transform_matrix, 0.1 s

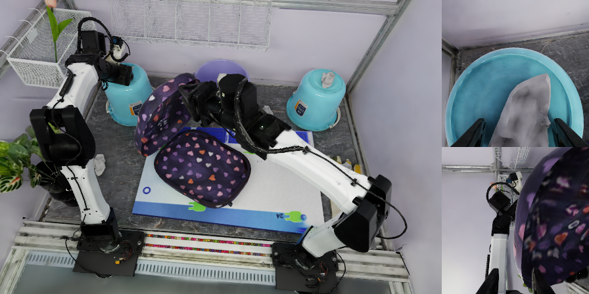R 298 81 384, 57 80 -19, -11 -16 -98, 33. L 541 365 202, 67 -2 -74, -12 -99 -8, 64. Camera -154 -32 865, 53 2 -85, 7 -100 2
right matrix: 0.814 -0.107 0.571 0.298 -0.581 -0.158 0.798 0.081 0.005 -0.982 -0.191 0.384; gripper: 0.033
left matrix: 0.736 -0.119 0.667 0.541 -0.141 -0.990 -0.021 0.365 0.663 -0.079 -0.745 0.202; gripper: 0.064

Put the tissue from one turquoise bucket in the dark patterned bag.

right matrix: 0.813 -0.113 0.572 0.297 -0.583 -0.154 0.798 0.081 -0.002 -0.982 -0.191 0.387; gripper: 0.034
left matrix: 0.724 -0.121 0.679 0.539 -0.145 -0.989 -0.021 0.364 0.674 -0.083 -0.734 0.211
